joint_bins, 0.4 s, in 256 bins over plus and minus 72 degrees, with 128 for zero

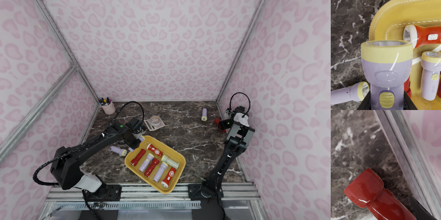R joints -33 129 103 -50 -16 -49, 439 -533 35, 31 11 -94, 31 -95 -1, 62. L joints -37 88 69 -61 0 2, 246 124 121, 12 -10 -99, -61 -79 0, 37. Camera -98 -65 898, 63 -1 -77, -1 -100 0

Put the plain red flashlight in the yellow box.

128 129 129 127 128 128 138 108 127 105 148 124 109 0
